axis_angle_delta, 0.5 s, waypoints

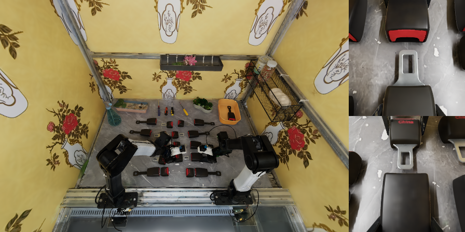R 232 -164 20, 1 77 -64, 100 -2 -1, 48. L 232 -17 20, -1 -67 -75, -100 1 1, 50. Camera -137 26 899, 63 -3 -78, -3 -100 1

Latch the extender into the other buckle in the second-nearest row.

right position: 0.0 0.2 0.1; rotation: 0.92 -0.38 -0.12 0.8; gripper: 3.0
left position: 0.2 -0.2 0.2; rotation: -0.77 -0.62 0.17 0.7; gripper: 3.0
